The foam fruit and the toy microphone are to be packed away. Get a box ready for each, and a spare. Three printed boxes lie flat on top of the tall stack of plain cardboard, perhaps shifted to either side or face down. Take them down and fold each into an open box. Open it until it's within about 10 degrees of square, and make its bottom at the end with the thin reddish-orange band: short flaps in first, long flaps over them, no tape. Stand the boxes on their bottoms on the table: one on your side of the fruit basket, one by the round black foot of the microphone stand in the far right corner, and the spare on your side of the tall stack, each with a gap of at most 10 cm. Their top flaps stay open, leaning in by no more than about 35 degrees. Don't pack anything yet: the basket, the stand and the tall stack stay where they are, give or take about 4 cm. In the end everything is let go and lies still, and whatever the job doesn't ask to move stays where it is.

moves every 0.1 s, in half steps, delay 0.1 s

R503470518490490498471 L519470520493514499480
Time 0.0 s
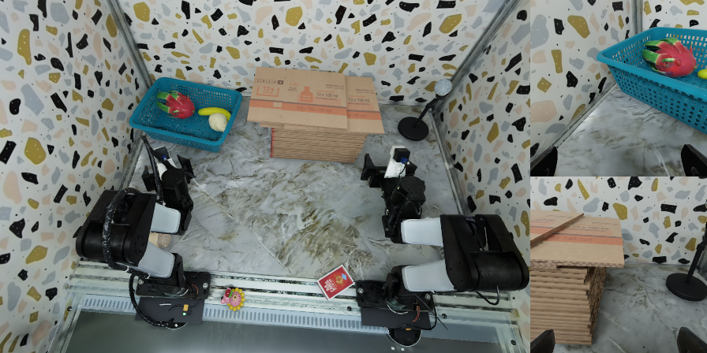C559 R591676378502511599600496499093 L422685376451520585587510548093

R506440536479480496471 L538440540488528498480
R507408558474470496460 L556406561486540497470
R501402565470464495470 L565404566481546497480
R492458558458460494465 L563444556470546500469
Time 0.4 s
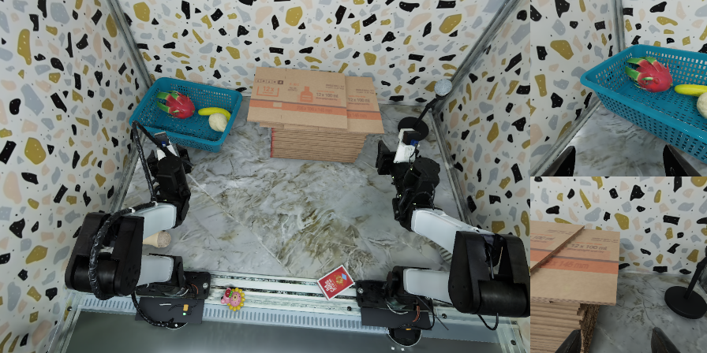C559 R594663385496514599600494505046 L427672383462519591593508537059

R489500552453462496479 L560470544464544502479
R488520544455466497490 L551482535467540503489
R494518552460466497494 L554476540473538503484
R498504562466466497494 L557472548477538501484
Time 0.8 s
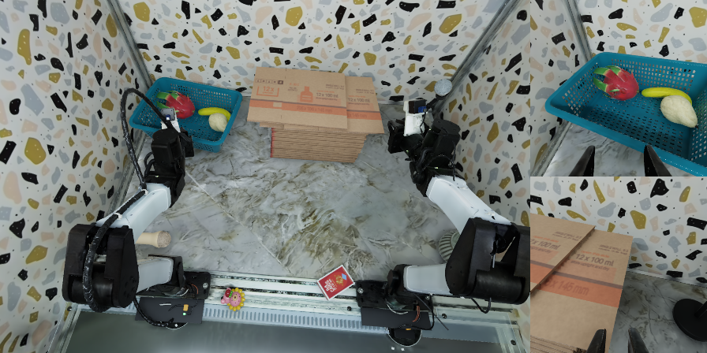C559 R595658395482531593598494521017 L435663391481530594598511516031

R502494562472470496500 L554476547480534500492
R500498563475470497500 L560480551482534499500
R500500563473470498500 L565482553485536500500
R503500564475472497500 L565484557487534499500
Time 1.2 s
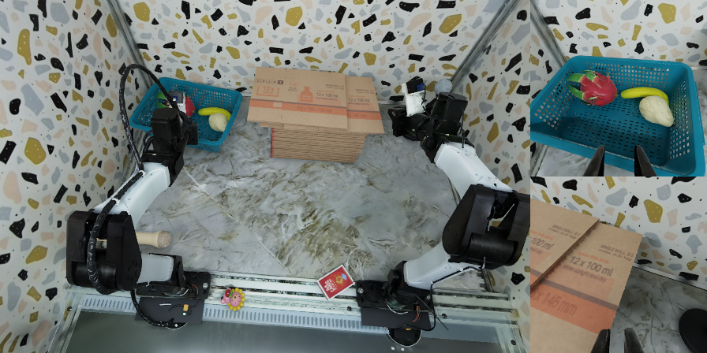C559 R596657406473543586595495532012 L441659398494538592599511502019

R505502563473472498488 L570486559487536499492
R504504557473470498488 L573486561488536498492
R504504557471470499500 L576486562488536498495
R499508529477478501500 L576488562490536498500
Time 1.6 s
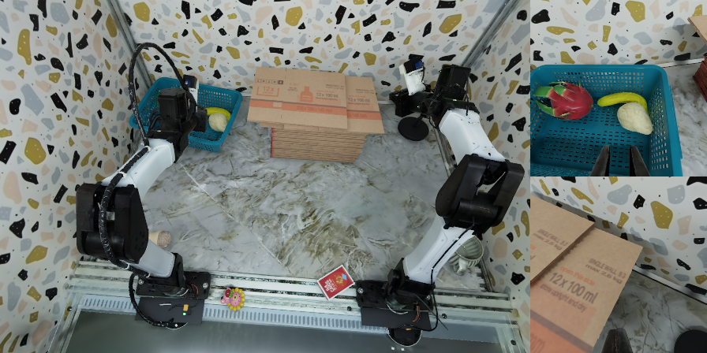C559 R599656423464553577589496545000 L451659409510547588598509484012

R492514497482484503500 L577490561491536499500
R487514475485490506500 L576490562491534499500
R490502480493492505500 L576488562488536498495
R493494488498494505500 L575488560488536498495
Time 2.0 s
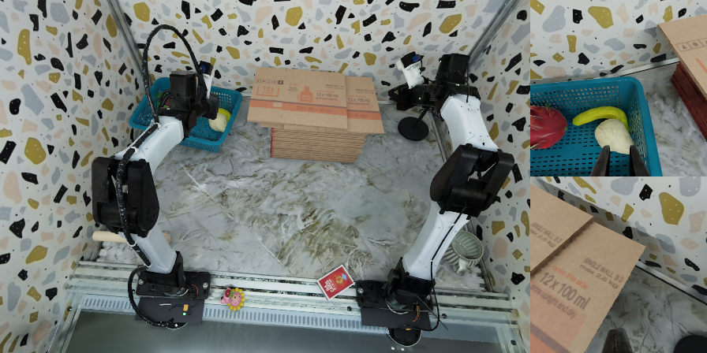C559 R599658425460559570587499550000 L461659419523551583595507470011

R494492492500494504500 L570490553490534498500
R495490493 L554496531491526499500
R498490496 L549500523491524499496
R497490499 L543498521491522499500
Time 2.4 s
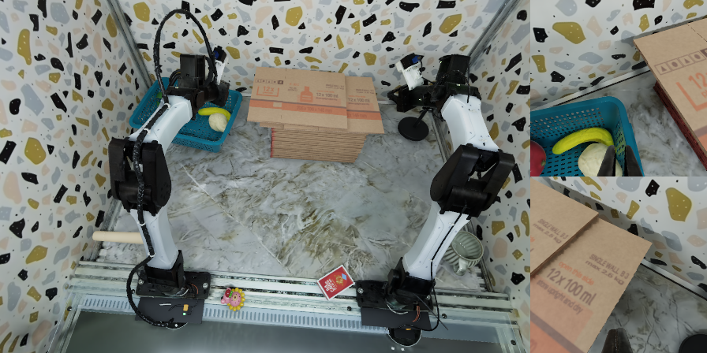C559 R598659424458560568586502552000 L471658430536555575589504455002

R499488503 L541492526495520498500
R501488502 L537496521495518498500
R501490502 L532498515496516500500
R501494502 L528498510496514500500
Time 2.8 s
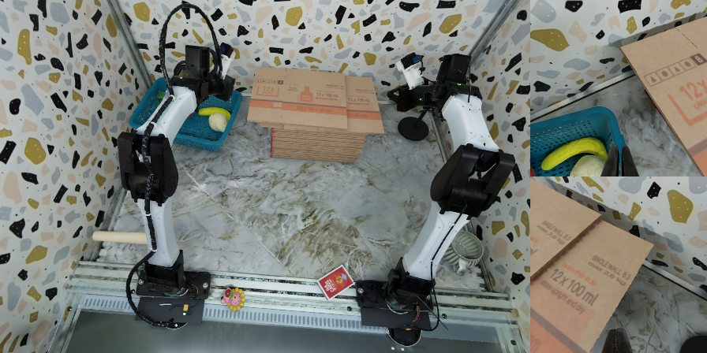C559 R598658424457559568585502552000 L475658434541557571586501449000

L525496509497512499500
L524494510497512499500
L524494512499512498500
L525494513499512498500
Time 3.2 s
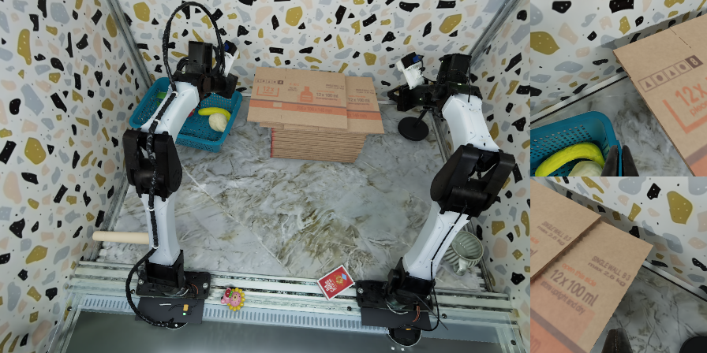C559 R598658424457559568585502552000 L477658436544559568584500446000

L520496507499510498500
L516496502500508500500
L513494499500506500500
L513492501502506499500
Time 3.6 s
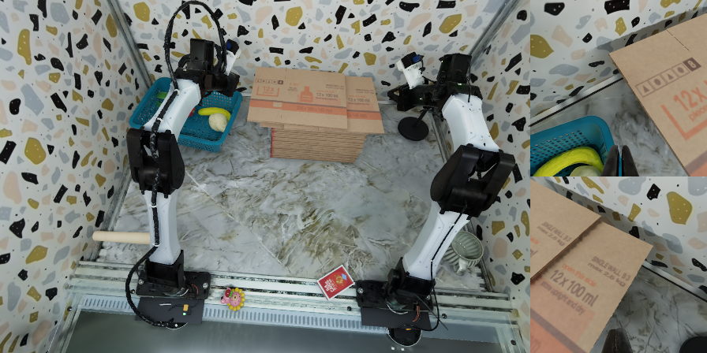C559 R598658424457559568585502552000 L479659437546559566583499444000

L512490504504506498500
L512492504504506498500
L510492502
L507494501
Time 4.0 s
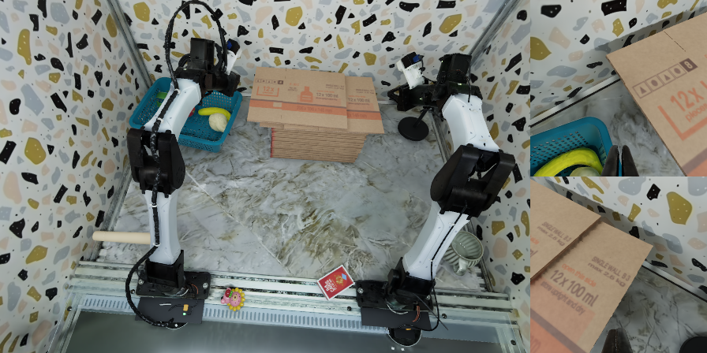C559 R598658424457559568585502552000 L479658437547559566582499442000

L503498501
hold
hold
hold
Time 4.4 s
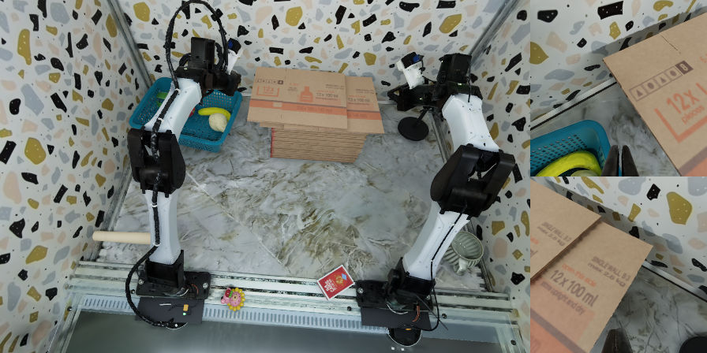C559 R598658424457559568585502552000 L480658437548559565581499441000

R503510501500498500500 L506528498500516500500
R505520502500494500500 L511554495500532500500
R506530504500492500500 L521566493500538500500
R506540504498490501500 L525568492498536501500
R504550505498488501500 L530544490500524500500
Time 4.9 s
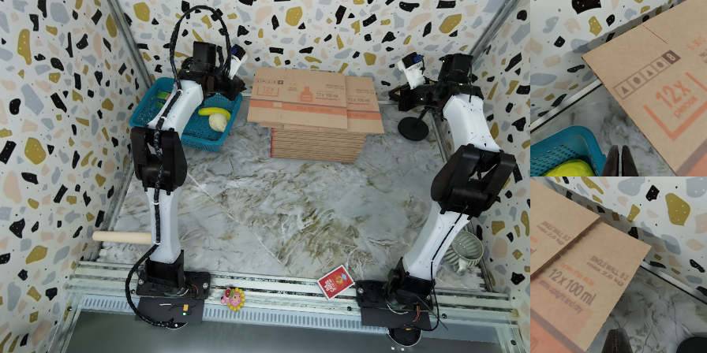C559 R599657424457559569585500553000 L484664437556559558572499431000

R502562506496486502500 L539520490502514499500
R500570506494484502500 L548502491502508499500
R500574506493484505500 L556500489
R500574504493486505500 L562502492
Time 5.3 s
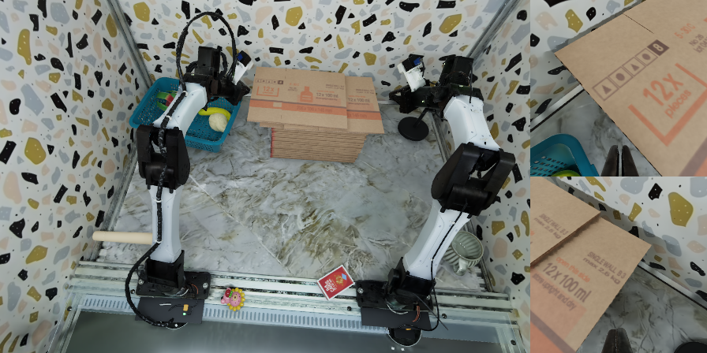C559 R600660425455558568582498557000 L488667436560559554567499426000

R500570504493486505500 L559500497
R498554501495488504500 L555500501500494500500
R496546500493490505500 L553502502500492500500
R495538498493494505500 L548502502500492500500
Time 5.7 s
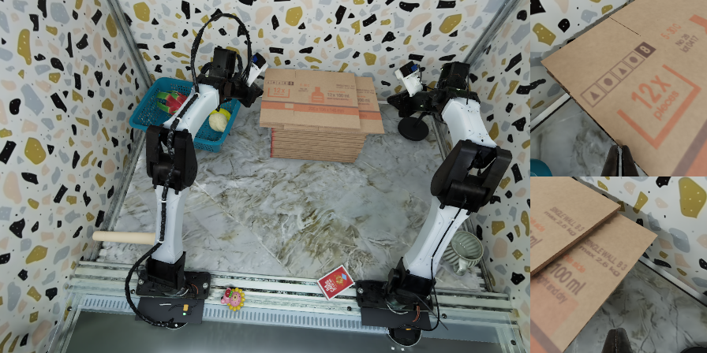C559 R601666425452558565580499561000 L499667434563559551563500423000

R495534498493494505500 L541502505499492498500
R495534498493496505500 L533502506499492498500
R495534498493496505500 L516502508500490500500
R497532499493496505500 L514500507500490500500
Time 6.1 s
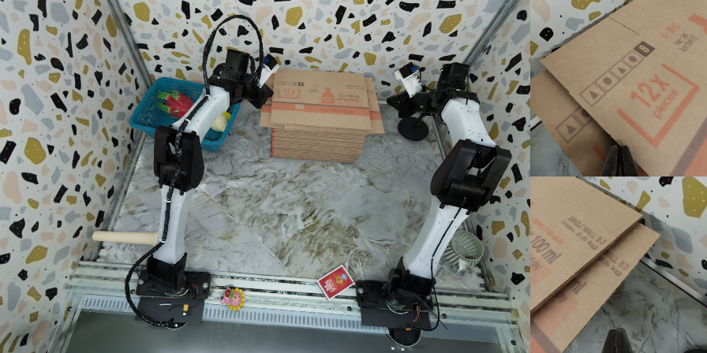C559 R601667425450558564578499562000 L507667432563559551563500423000

R497524499495498504500 L514500507500492500500
R498514496 L516500506500494500500
R498504496 L518500506500494500500
R498502496 L517502504498494501500
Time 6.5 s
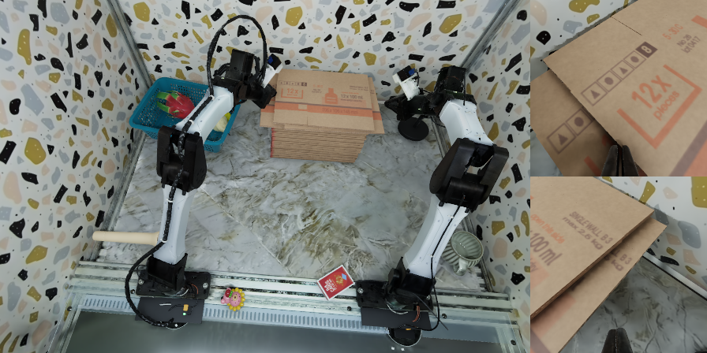C559 R601670426449559563578501563000 L510667433562559552564500423000

R498502496 L516502502497494499500
L510502502497494499500
L503506501496494500500
L499506503498494501500
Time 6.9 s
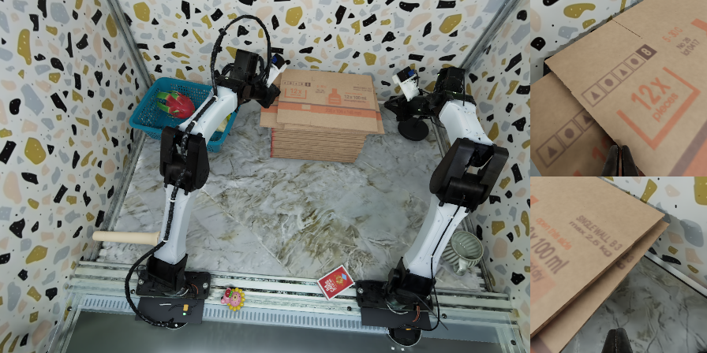C559 R600671425448559562578502563000 L513667433563558552564500423000

R500494500 L497506503498494501500
R500492500 L496506502498494501500
R500494500 L496506502498494501500
R500494500 L496506502498494501500
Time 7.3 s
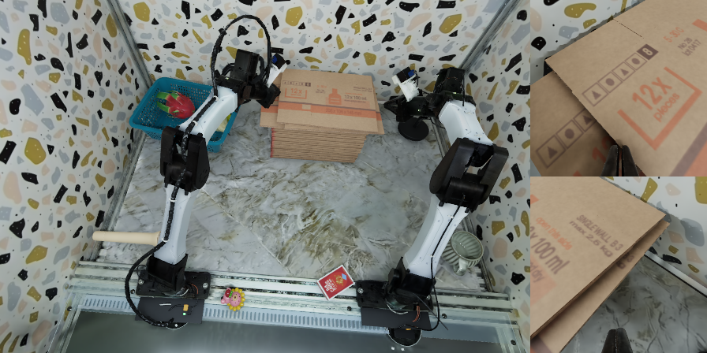C559 R600671425448559562578502563000 L513667433562558553565500424000

R500494500 L498504501
R500494500 L498504501
R500494500
R500494500
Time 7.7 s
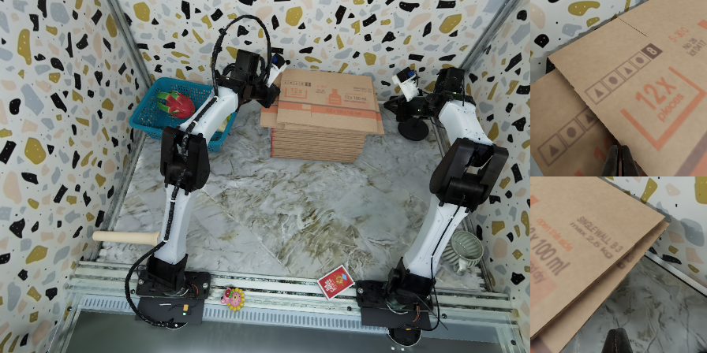C559 R600671425448559562578502563000 L513667433561559554566500425000

R500494500
R500494500
R500494500
R500494500
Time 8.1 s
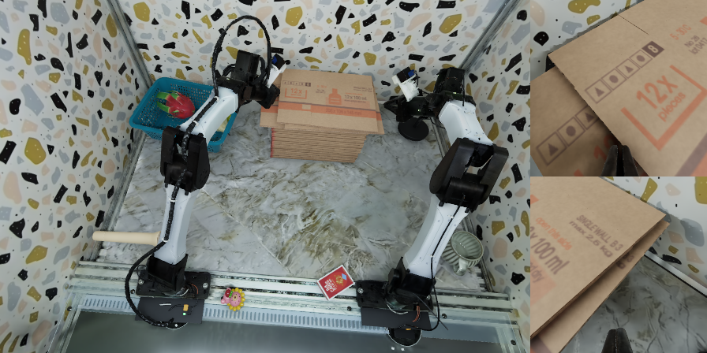C559 R600671425448559562578502563000 L512668433560559554567500425000

R500498500 L504494494498506494500
R501502502 L506492489496512491500
R499506503 L515492485496512491500
R499510503 L523492482497512493500
R499510503 L528494480498512494500
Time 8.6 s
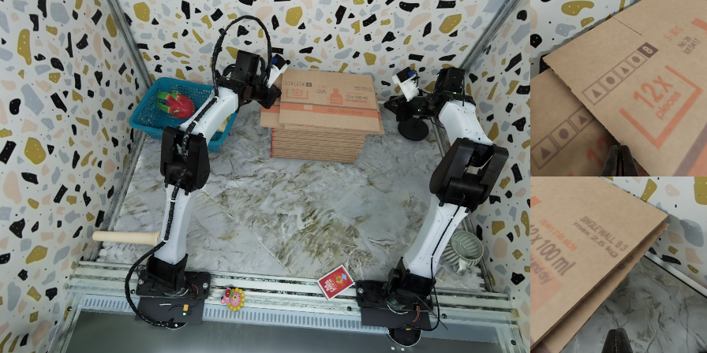C559 R600671425448559562578502563000 L514667432563558552564498424000

R498510501 L526494480498510496500
R500506500 L530496479498510496500
R498506501 L530496479498510496500
R498506501 L526496480498510496500
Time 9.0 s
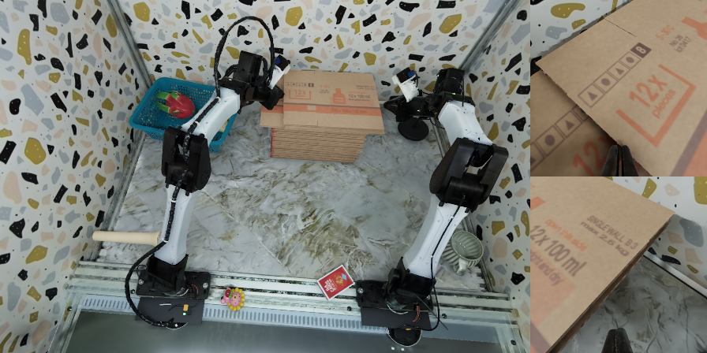C559 R600672426448558563578502563000 L516667431565558550563497422000

R500506500 L524494484498508496500
R500506500 L524494484498508496500
R500506500 L521494483499508498500
R500504500 L518494486499508498500
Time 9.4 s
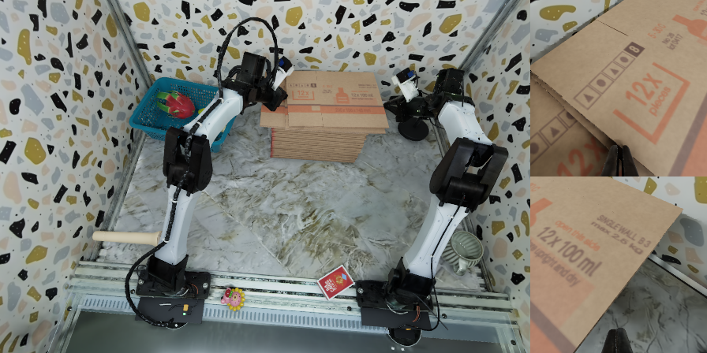C559 R600672426448558562578502563000 L519667429566557548561497421000

L512496488499506498500
L509496490499506498500
L507496491
L507496491
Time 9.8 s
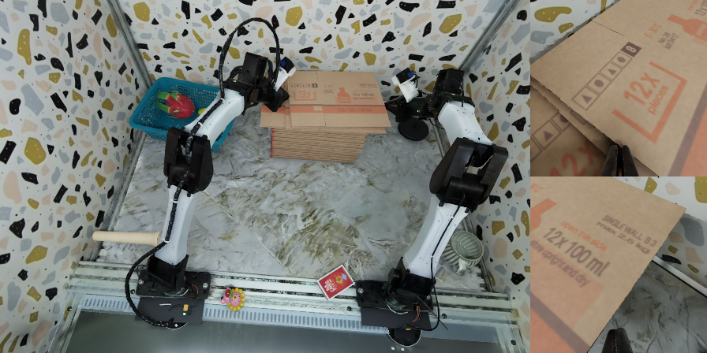C559 R600672426448558562578502563000 L520667429566557548560497420000

L505496491
L504496494
L502496495
L502496495
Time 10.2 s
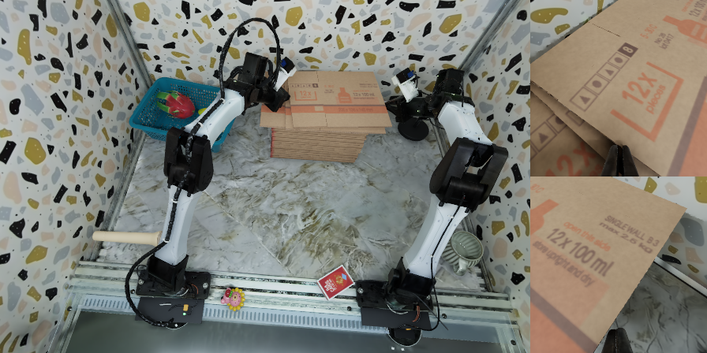C559 R600672426448558563578502563000 L521667428568557547559496419000

L502496495
L501498497
L501498497
hold
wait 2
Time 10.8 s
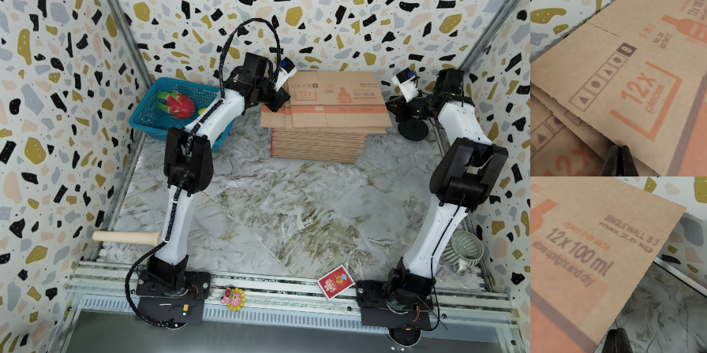C559 R601672426448558563578501563000 L521667428568557546558496419000

hold
L500496500
L500496500
R513504521501484502500 L512496493500502500500
R526508541504468505500 L524496486500504500500
R520508542507468506500 L524496486
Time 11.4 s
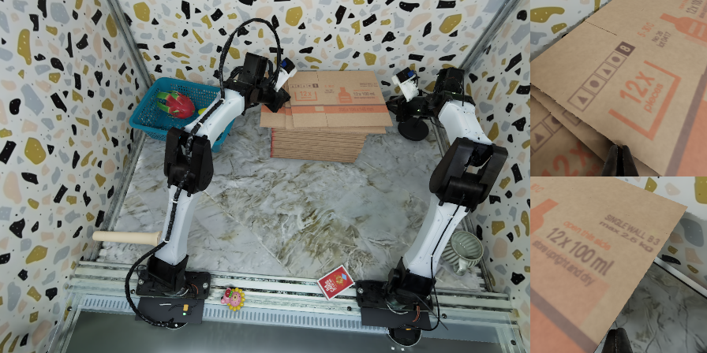C559 R601671428447558562576500565000 L521667427568557546558496419000

R504524514500476511500 L518496490
R480528482491484510500 L502502499501484502500
R474510489494488507500 L488510507502466504500
R470504495497490503500 L484518509503452507500
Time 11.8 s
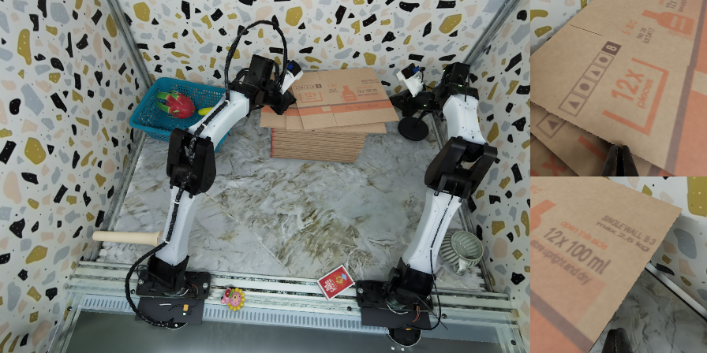C559 R605673432441556558570500571000 L525667425569557545557496418000

R469504498497490503500 L480526510502442510500
R465502499496492502500 L484524513500454506500
R457502501496492500500 L486524514500466504500
R452498500499490503500 L490524513497480503500
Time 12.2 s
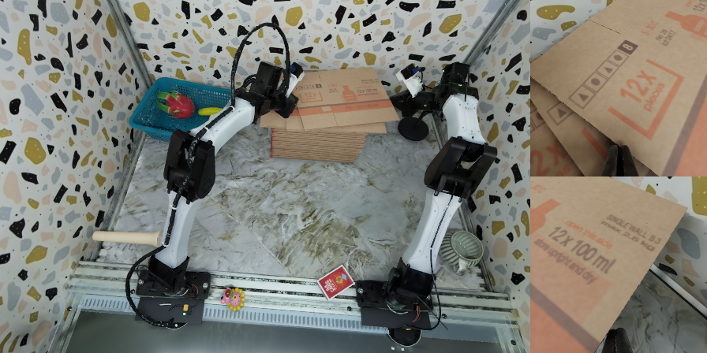C559 R605672431441556558570500572000 L525667424558557557570500429000

R450490499501486508500 L494524511497486503500
R449478497509480516500 L496524510496490502500
R447466498514474524500 L498524510496492502500
R446458496516472532500 L498524510496494502500
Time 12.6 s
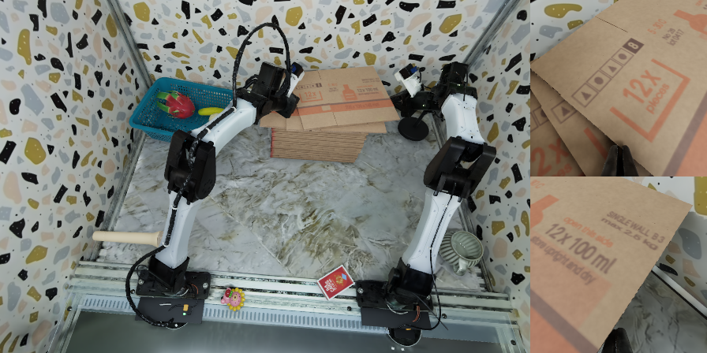C559 R604672432441556558569500572000 L525667425555558560573500432000

R448458496515472541500 L499524509496494502500
R453462496512474545500 L499524509
R455468497509474548500 L499524509496496502500
R460468497497482551500 L499520509492490490500
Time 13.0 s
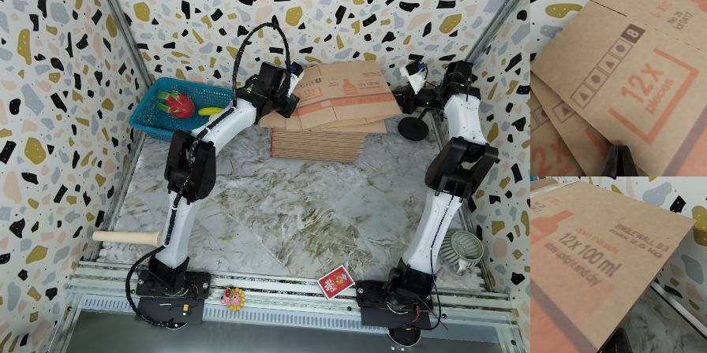C559 R601665432430543557564502577000 L525667425555558560574500432000

R464464498486488556500 L499516509485484480500
R466458497476496551500 L497514508481478469500
R466454497469500545500 L494510507480474463500
R459446495467502540500 L489508505479472461500
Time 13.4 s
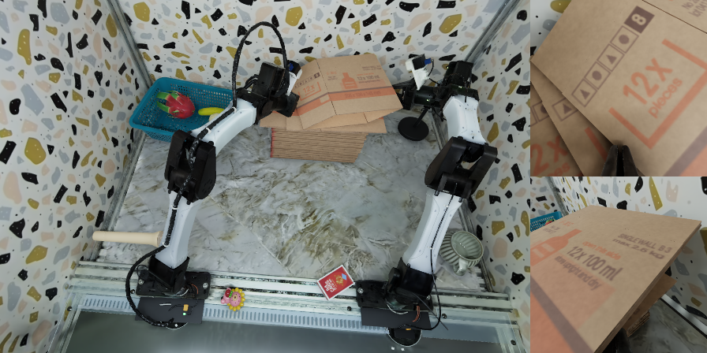C559 R598660432421529554560519577000 L526667425556556561578490438000

R448438494467502535500 L481504501477472460500
R432430494470502528500 L478502498476474464500
R424424490474502522500 L477500497477478466500
R424424489481502512500 L478500494480482474500
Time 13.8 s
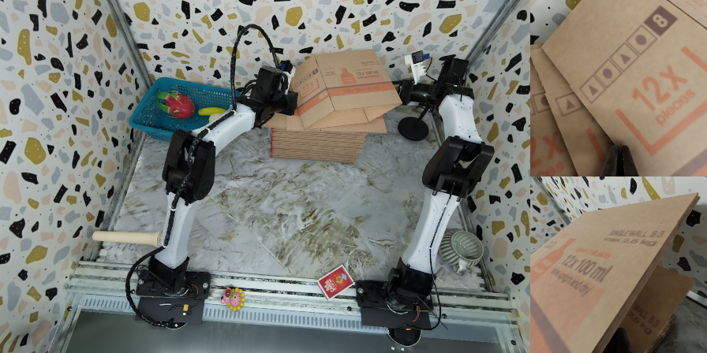C559 R594658433419527553559541570000 L526667426558550564581473447000

R435432490489502505500 L477500492483486479500
R451448492493502499500 L477500492488490486500
R460462493 L477500492490492491500
R467464494 L478500494491494495500
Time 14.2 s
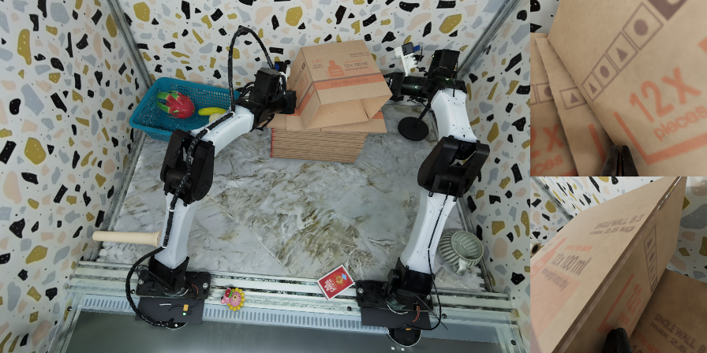C559 R583652432418528550556551565000 L526667426560547564580460455000

R469462493502502495500 L478500494492496497500
R471460493504502494500 L478500494495496498500
R477464492505502496500 L478500494495496498500
R477468492503500497500 L479500496
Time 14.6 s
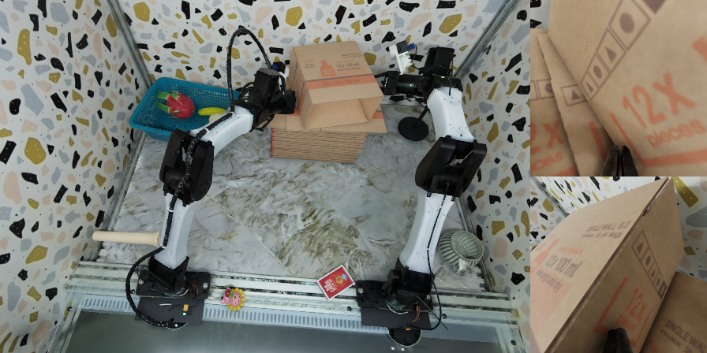C559 R580651432418530550557551564000 L526667425561547564579457457000

R478472494502500495500 L483500501
R476474495502500495500 L486500504
R479472496504500494500 L489500505
R485470495505500496500 L491500504
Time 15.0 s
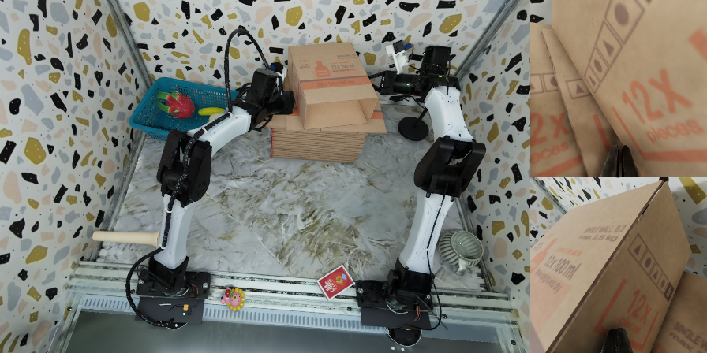C559 R577651432419531549558552563000 L524667424561548563579455458000

R490468498507502495500 L493500503
R495466498507502497500 L494500502
R495466498507502497500 L495500504
R494464496507500497500 L497500503
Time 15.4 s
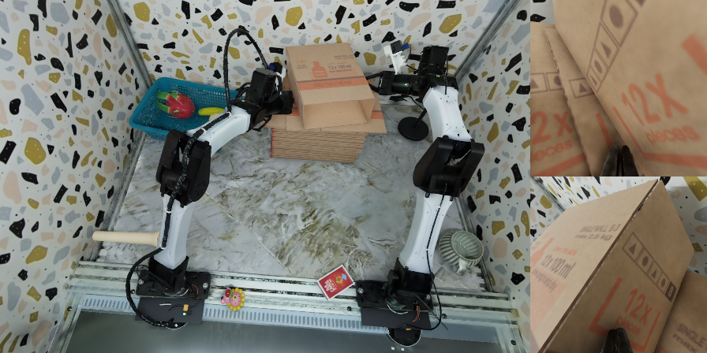C559 R577652432419532549558552563000 L524667424561548563579455458000

R494466496507500497500
R494470496507500497500
R497480497
R499492498
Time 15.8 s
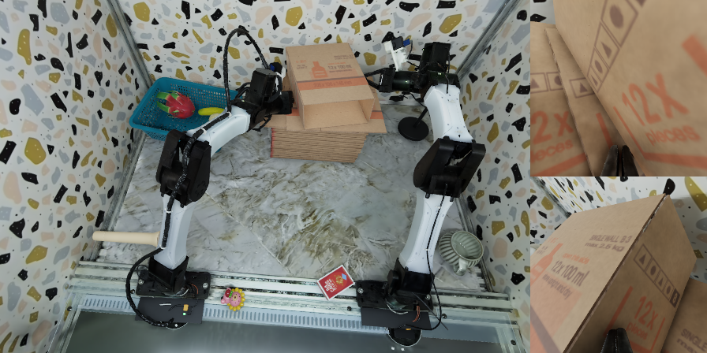C559 R576647431419532550559549564000 L524667424561548563579455458000

R503504501
R501510502
R501510502
R501508502
R501508502
R501508502
R501508502
R501508502
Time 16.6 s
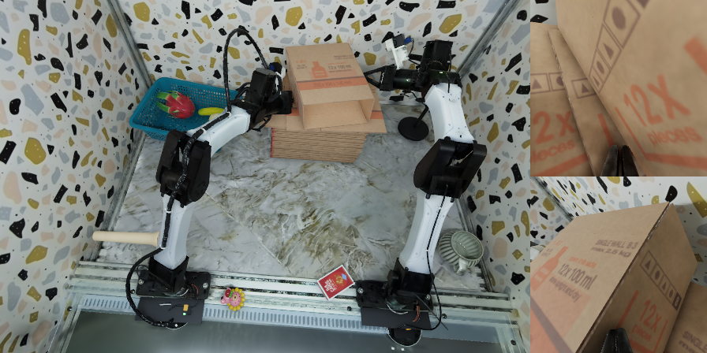C559 R576646431420531550559548565000 L523667425560548564579455459000

R501508502
R530504498497506508500 L477482501
R558500493494514516500 L452464500
R562496476493520525514 L433448491499500498514
R564476462495526530507 L428434478501504491506
R542452465504520524500 L460434471504510490500
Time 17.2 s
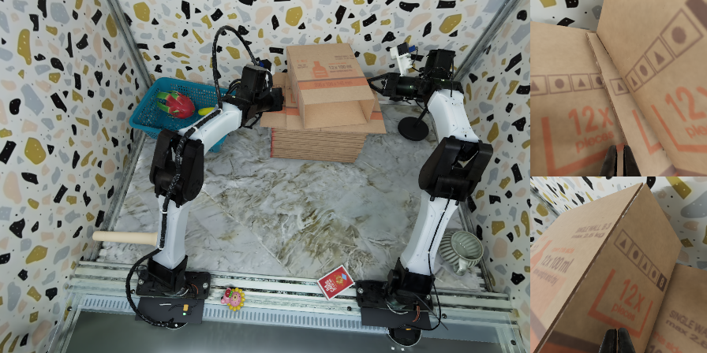C559 R580651430421531553560555558003 L515667426556551565582456464002

R519434468512518523504 L479430455505514481504
R510440466514518522508 L484434446504516472510
R505462455506520526500 L475436435500516468506
R507468469505516522500 L485432454505514470500
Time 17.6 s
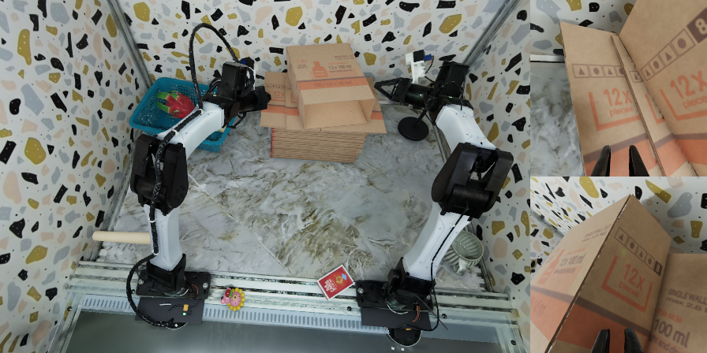C559 R585648422425523562559565548013 L502661420557552564581451468011

R511464474507520521508 L485418459510512466510
R516466470507524521508 L487418453509514464510
R516472456501526523500 L476422443505516461506
R517468469503522518500 L485426459508514466500
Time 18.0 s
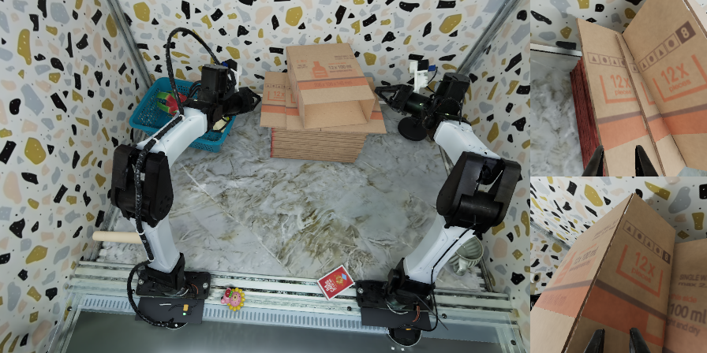C559 R584647417428517567556571542020 L495657414561548563576442470020

R520464470506524519508 L484424457508514466510
R521470467504526520508 L486426452507516465510
R521480457501528523500 L477430440504516462505
R521478467503524518500 L484432452507516469500
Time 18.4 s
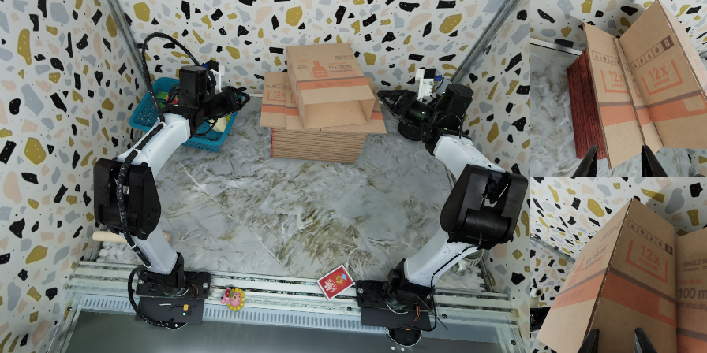C559 R585645409434512574552578534027 L485650408566541562567431474030

R522474469504526520507 L484428452508516468510
R522476465503526523507 L485428448508518466510
R521480457500528526500 L472434438502516464506
R519480468502524521500 L482438451505516470500
